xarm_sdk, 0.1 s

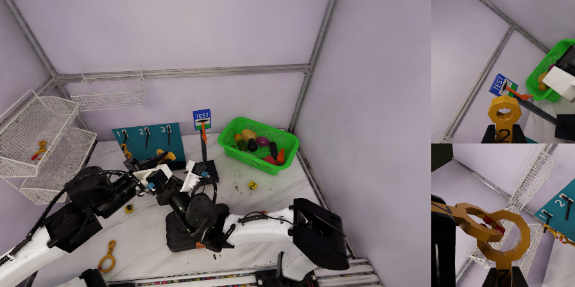R 237 75 336, 78 57 24, 48 -31 -82, 12. L 239 49 400, 71 -70 0, -41 -42 -81, 12. Camera -126 -65 822, 69 -5 -72, -8 -100 -1
right.set_servo_cartesian([236.8, 75.2, 335.7, -73.7, -31.2, -62.4])
right.set_gripper_position(114)
left.set_servo_cartesian([239.2, 48.6, 400.3, -89.8, -35.7, -134.8])
left.set_gripper_position(113)

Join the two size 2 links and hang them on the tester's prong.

right.set_servo_cartesian([237.7, 73.4, 335.3, -72.6, -34.6, -63.4])
right.set_gripper_position(0)
left.set_servo_cartesian([240.5, 50.0, 402.3, -90.2, -39.3, -134.5])
left.set_gripper_position(0)
